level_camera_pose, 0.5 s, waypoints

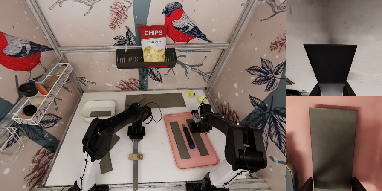R 351 790 404, -3 97 23, 99 0 13, 50. L -51 748 315, -9 96 -26, 99 10 3, 27. Camera 811, -1 73 68, 100 1 0
R588697351497597523599500513050 L487687329491596474599510503027

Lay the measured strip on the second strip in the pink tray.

R588697351498597524599499512063 L487687329491596474600510503013
